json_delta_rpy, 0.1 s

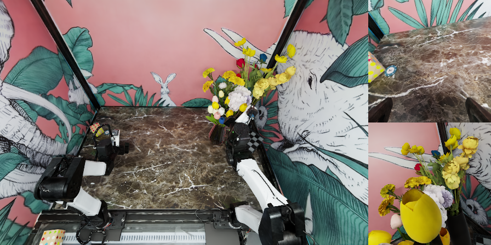R 389 -323 351, 94 -34 9, -30 -89 -34, 4. L 393 314 82, 90 5 -43, -2 -99 -17, 94. Camera -118 -53 882, 63 -2 -77, 0 -100 2

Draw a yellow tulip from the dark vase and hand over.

{"right": {"position": {"x": -4.3, "y": -2.6, "z": 12.3}, "rotation": {"roll": 0.3, "pitch": -0.4, "yaw": -0.1}, "grip": 0.00}}
